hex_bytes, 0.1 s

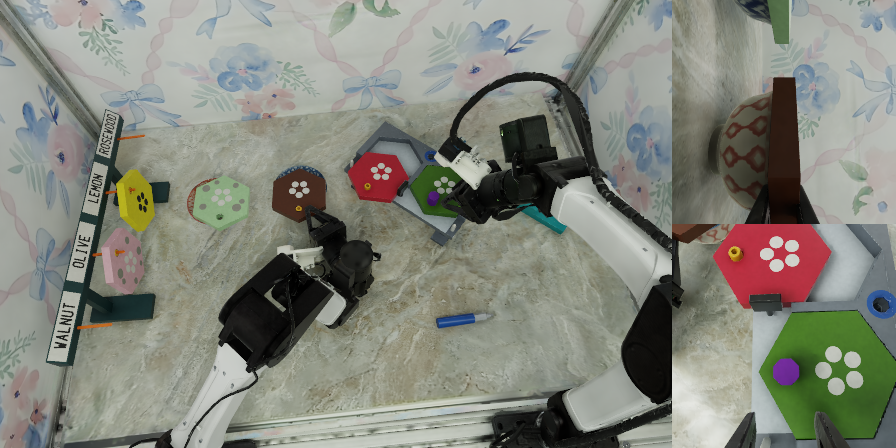R 204 704 425, -47 80 36, 64 3 77, 37. L -70 784 439, -53 3 85, -1 -100 3, 15. Camera 853, -2 88 47, 100 2 0

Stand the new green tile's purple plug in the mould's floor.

8008008007FC8077FA97F800800800800800800FFF
